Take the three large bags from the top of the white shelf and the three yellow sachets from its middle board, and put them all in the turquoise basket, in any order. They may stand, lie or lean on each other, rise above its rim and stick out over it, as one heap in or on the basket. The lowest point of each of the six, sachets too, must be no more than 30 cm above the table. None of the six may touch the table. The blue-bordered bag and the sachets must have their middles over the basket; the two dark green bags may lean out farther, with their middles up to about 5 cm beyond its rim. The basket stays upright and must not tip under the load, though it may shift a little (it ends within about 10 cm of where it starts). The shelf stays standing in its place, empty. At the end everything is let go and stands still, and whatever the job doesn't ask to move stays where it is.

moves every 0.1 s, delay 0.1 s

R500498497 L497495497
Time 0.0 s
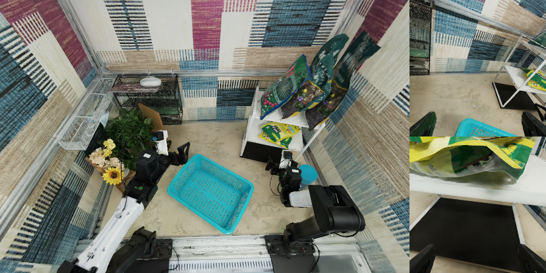C552 R596699373510522597600498490094 L472647359542515589587467464094

R499496494 L493490494501499500500
R498490487501500501483 L479476491503495500500
R498485480501500501483 L464461489505491501500
R497480476503499507468 L445448488506484504500
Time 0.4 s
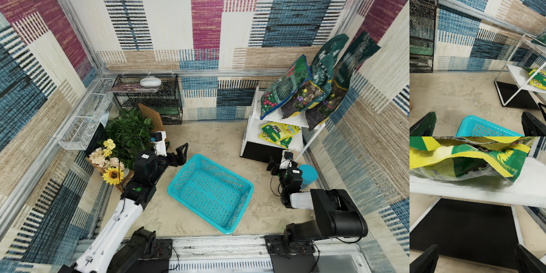C552 R596695370510520598599498490078 L467645358538516591589468469094

R495478476504498513476 L433442487506479507500
R498477479506497523484 L426448483502475510500
R502477482507495531500 L423458480498473512500
R520478484508499539500 L424466473494471513500
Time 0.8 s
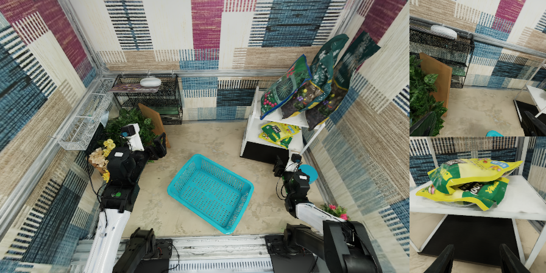C552 R596683364507509599599515492052 L443625354511510599596475491094

R533478485507501544500 L424471467492469513500
R544480485506503549500 L428474458490467513500
R547479487506503552500 L430476451488466512500
R547477492506502554500 L442481449487469510500
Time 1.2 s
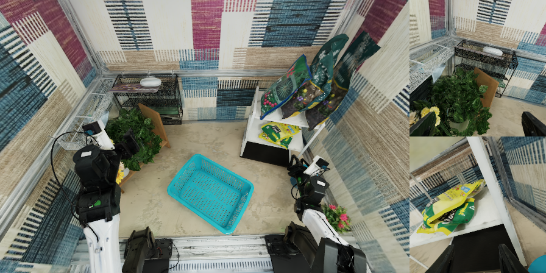C552 R614676358516504599582555484052 L419612341474513596595487528094

R545476495506501555500 L451487452486471509500
R538480504504497554500 L468497464487480506500
R531486513502494554500 L478502473489485504500
R516491529499488550500 L488504485492492502500
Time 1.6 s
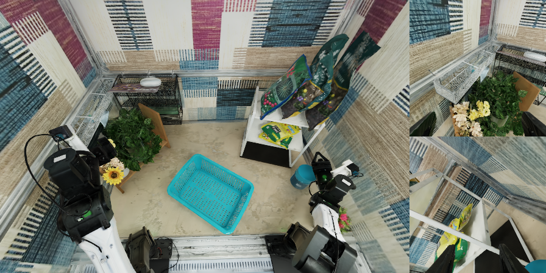C552 R632668357520507598543589484052 L406607328449519584585497552094

R505492540498485546500 L494502492495496501500
R495495548497485536500 L497499496498498501500
R489498551496487528500 L497497497
R488500541497491518500 L498495497
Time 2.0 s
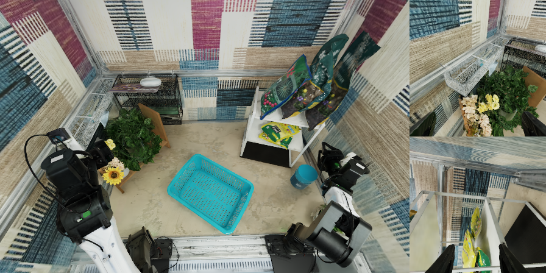C552 R634667371503515599508598484052 L405609327447523582584499555094

R492500530498495511500 L498495497
R497498515499498505500 L500495498
R500496508 L501496499
R501495504 L500497500
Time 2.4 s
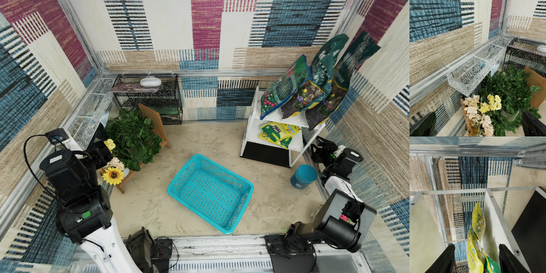C552 R632669378497518598500598482052 L404608326446522581583500556094

R501495503
R501495503
R501496503
R501498502
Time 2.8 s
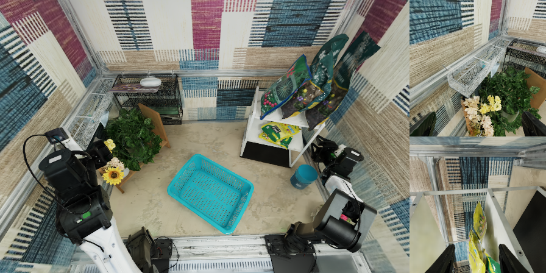C552 R632667379497517598500598483052 L404608326446521581583500556094

R500500501
hold
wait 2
R499499506501497500500
R499499511501493500500
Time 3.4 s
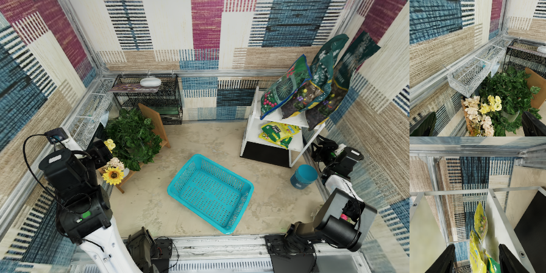C552 R632667379496518598500598482052 L404608326445521581583500556094

R495499521501485500500
R490499528502478500500
R482499529503471499500
R473502526503467499500
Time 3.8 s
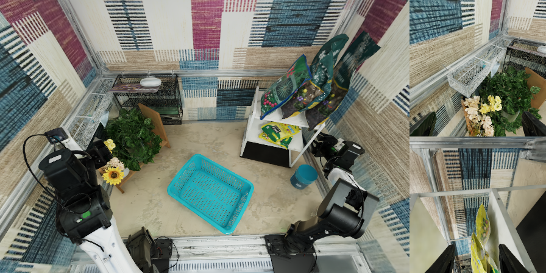C552 R632668388481517597500599483052 L404608326445521581583500556094

R464503518504465499500
R459504512504465499500
R459504505504467500500
R461504502503469500500
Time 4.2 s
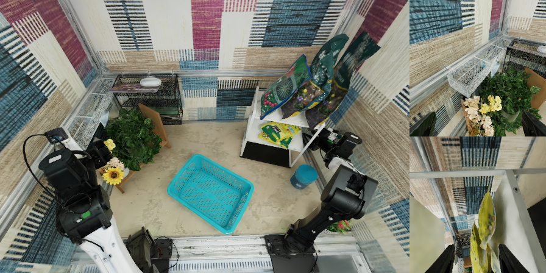C552 R623668396452513587504599487052 L404608326445521581583500556094

R466504499503473501500
R469504498503476501500
R475505497502481501500
R479505497501484501500
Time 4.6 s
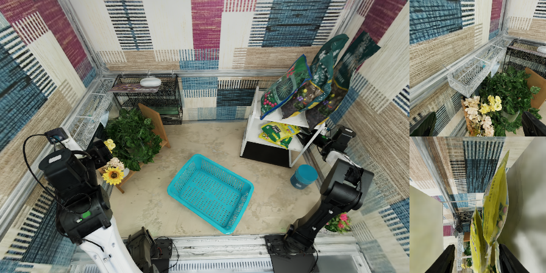C552 R614668397433511573506599491052 L404608326445521581583500556094

R486504496501489501460
R492504495501493501460
R494502495501495500468
R495500495502496500485
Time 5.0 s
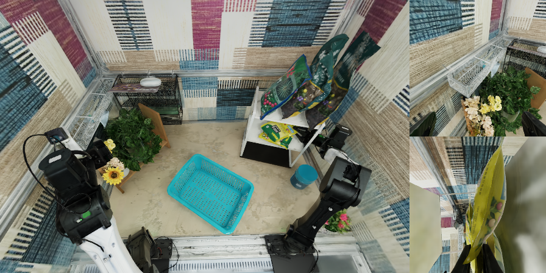C552 R612669398429510570505599491011 L404608326445521581583500556094

R495500495502496500490
R495500495502496500491
R495500495502496500491
R496500495502496500491
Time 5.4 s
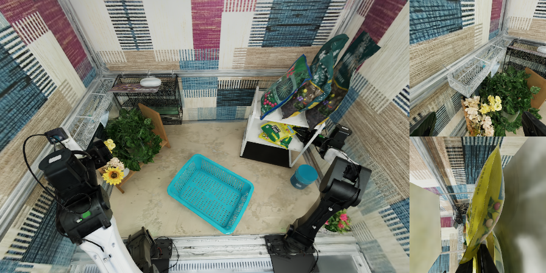C552 R612670398429510569506599491010 L404608326445521581583500556094

R496500496501496500491
R496500496501497500491
R497500496
R497501497
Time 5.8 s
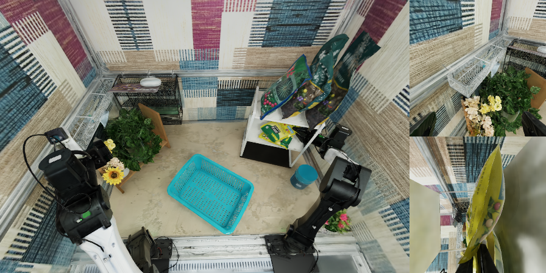C552 R612669397428510568507600493010 L404608326445521581583500556094

R498501497
R498501498
R498501498
R499501499
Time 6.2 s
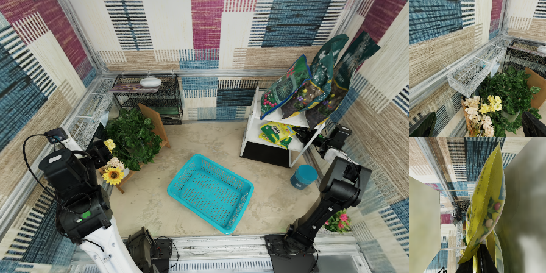C552 R611669397427509568507600494010 L404608326445521581583500556094

hold
hold
hold
hold
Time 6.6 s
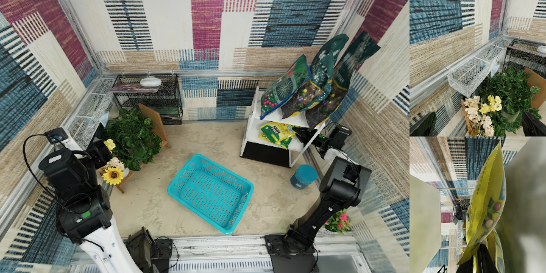C552 R611669396426509567507600494009 L404608326445521581583500556094

hold
R503495500498502501492
R505489500498503500492
R514481498498511500492
R524472496497518499492
R532470494497525498492
R541469494498531496492
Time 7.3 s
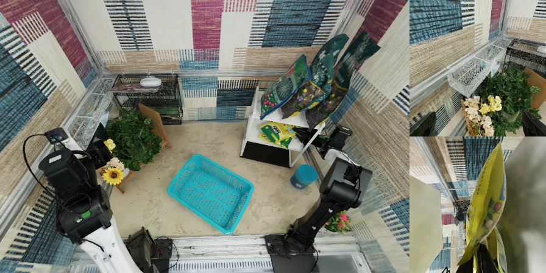C552 R611667394429511570504599488009 L404608326445521581583500556094

R547472494499535494492
R548476494500537494494
R544479492500537494495
R542479489500538495500
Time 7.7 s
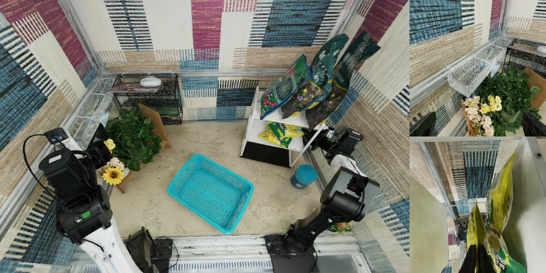C552 R621665391452517586503598482006 L404608326445521581583500556094

R538476485501537495500
R536474483502537495496
R534473481502536494496
R533474482502536494496
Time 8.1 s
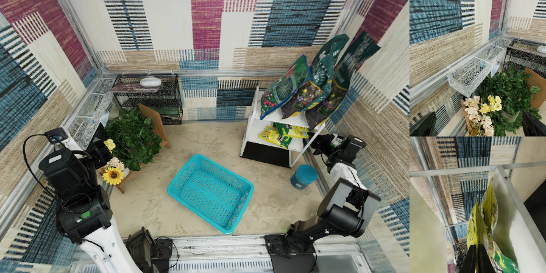C552 R626665384477523594499597476006 L404608326445521581583500556094

R533476482501536495496
R533477481500536495496
R533477480499536496496
R535477477499537497496
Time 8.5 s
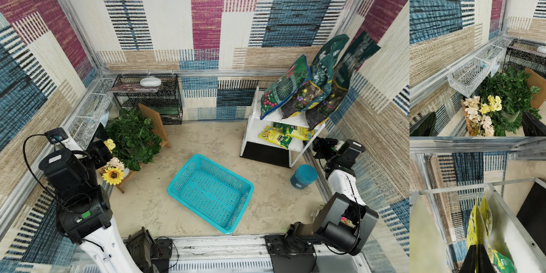C552 R629664379499529596495596471006 L404608326445521581583500556094

R537476474499540499496
R538476471499542501496
R538473468501545503496
R540469463502548505496
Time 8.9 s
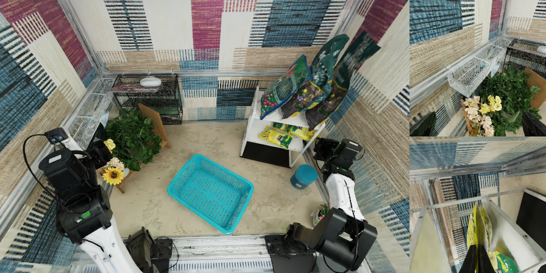C552 R631662374521535591484593468005 L404608326445521581583500556094

R540464454504551505496
R539458444506553506496
R537458432505554503496
R530459428505552501496
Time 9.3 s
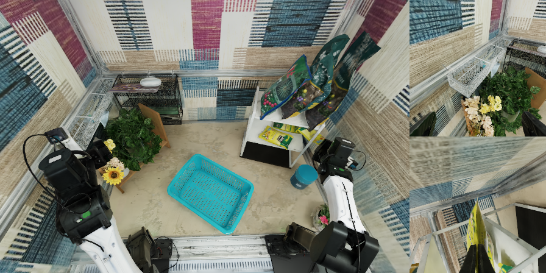C552 R636661363549544575464589471005 L404608326445521581583500556094

R520470428500545496496
R515483424494540494497
R504491427489529493497
R495497432486519493497
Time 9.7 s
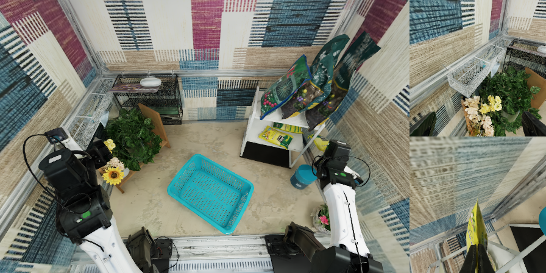C552 R636661345568551554456586475005 L404608326445521581583500556094

R478501442486505494497
R469507442484496495498
R455514447484484496499
R443525453482474498499
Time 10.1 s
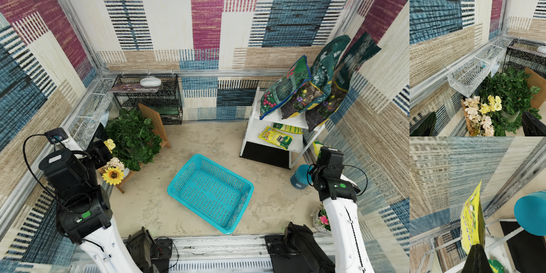C552 R623659338561551561459586470002 L404608326445521581583500556094

R431532469481464499500
R425537483481457499500
R422527502489457500500
R426509511499462500500
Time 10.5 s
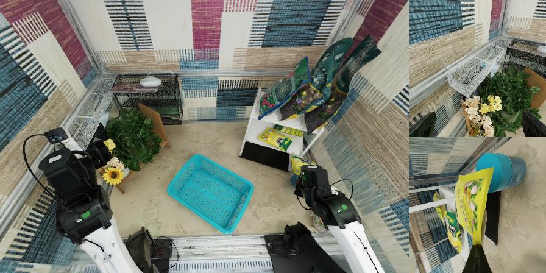C552 R594672330522567571481574436001 L404608326445521581583500556094

R426496515506467500500
R424492519510470501500
R422489519513474502500
R420487518515477503500
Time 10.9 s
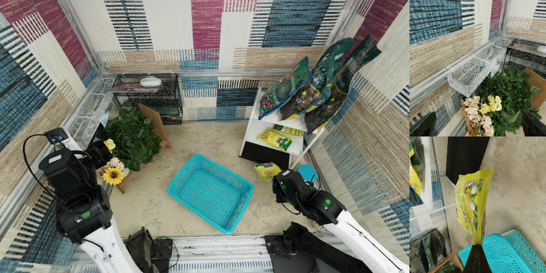C552 R566678330488572568512569429001 L404608326445521581583500556094

R418485515517480505500
R417484512518483508500
R417486511519487510500
R416492507517489510500
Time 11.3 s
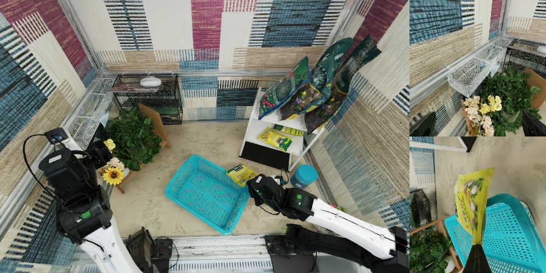C552 R538681328466568565531573439001 L404608326445521581583500556094

R423501512516495509500
R429508517515500508500
R447520520512505507500
R461530518510506505500
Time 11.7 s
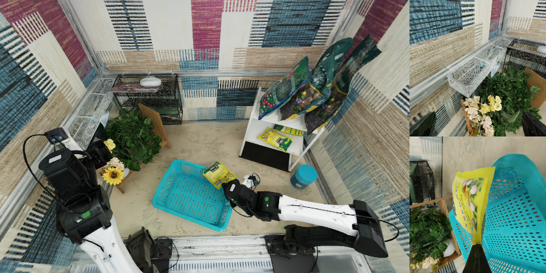C552 R514687330457559569531581450001 L404608326445521581583500556094

R480538514507506503500
R494546509505506500500
R503547505502505497500
R508549501500504495500
